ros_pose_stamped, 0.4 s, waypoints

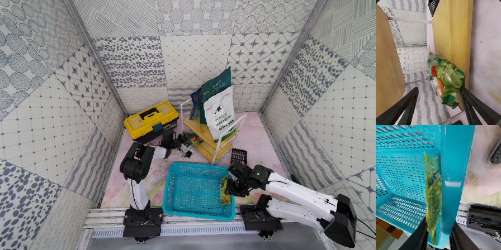R 81 -143 96, -8 33 -94, -11 -94 -33, 30. L 414 45 96, 45 -82 -35, -16 31 -94, 80. Camera -107 66 894, 63 -1 -78, -3 -100 -1
right_pose: {position: {x: 0.0807, y: -0.1429, z: 0.0965}, orientation: {x: -0.984, y: 0.047, z: 0.049, w: 0.168}}
right_gripper: {position: 0.0305}
left_pose: {position: {x: 0.4142, y: 0.0447, z: 0.0956}, orientation: {x: -0.200, y: 0.798, z: -0.551, w: 0.142}}
left_gripper: {position: 0.0799}

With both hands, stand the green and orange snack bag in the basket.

right_pose: {position: {x: 0.0807, y: -0.1430, z: 0.0965}, orientation: {x: -0.984, y: 0.047, z: 0.049, w: 0.168}}
right_gripper: {position: 0.0180}
left_pose: {position: {x: 0.4132, y: 0.0448, z: 0.0918}, orientation: {x: -0.202, y: 0.799, z: -0.550, w: 0.138}}
left_gripper: {position: 0.0805}
